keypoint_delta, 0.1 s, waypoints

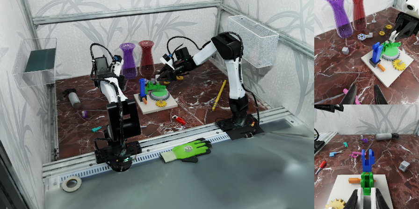R 3 723 1214, -91 25 -34, -34 1 94, 22. L -171 642 1054, 29 47 83, 95 0 -33, 26. Camera 861, 0 60 80, 100 0 0

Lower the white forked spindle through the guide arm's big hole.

R499512501494500519509499477 L500500500504501500495501502
